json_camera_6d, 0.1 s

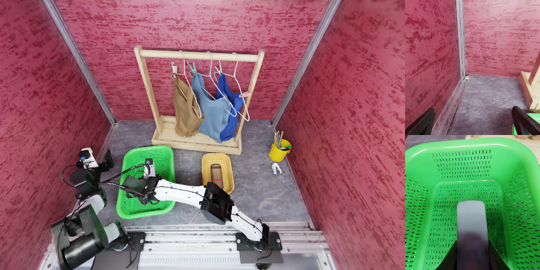R -249 211 842, -17 -11 98, 98 -6 16, 34. L -499 90 808, -22 -74 64, 98 -15 16, 92. Camera 899, 3 -64 -77
{"right": {"position": [-0.249, 0.211, 0.842], "rotation": [-0.040, -0.992, -0.117, 0.985, -0.059, 0.164], "gripper": 0.034}, "left": {"position": [-0.499, 0.090, 0.808], "rotation": [0.019, -0.655, -0.755, 0.976, -0.151, 0.155], "gripper": 0.092}}

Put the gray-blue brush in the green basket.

{"right": {"position": [-0.248, 0.228, 0.861], "rotation": [-0.065, -0.993, -0.098, 0.987, -0.078, 0.141], "gripper": 0.018}, "left": {"position": [-0.499, 0.090, 0.808], "rotation": [0.018, -0.656, -0.754, 0.976, -0.151, 0.154], "gripper": 0.092}}
